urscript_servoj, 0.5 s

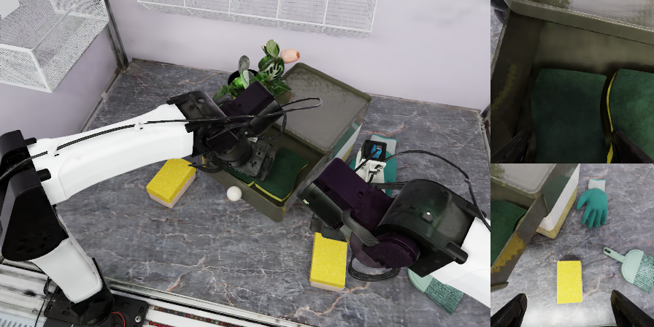R joints 64 70 75 -76 36 57, 195 -140 245, 63 -2 -77, -2 -100 1, 80. L joints -45 93 84 -54 -15 -27, 310 60 184, 48 -12 -87, -24 -97 0, 73. Camera -114 -21 765, 57 12 -81, 21 -98 1
servoj([1.1121, 1.2152, 1.3138, -1.3343, 0.6232, 0.9929]) # right
rq_move(21) # right
servoj([-0.7802, 1.6225, 1.4578, -0.9340, -0.2570, -0.4699]) # left
rq_move(42) # left

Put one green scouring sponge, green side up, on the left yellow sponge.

servoj([-0.7748, 1.6549, 1.4637, -0.9466, -0.2670, -0.4911]) # left
rq_move(41) # left
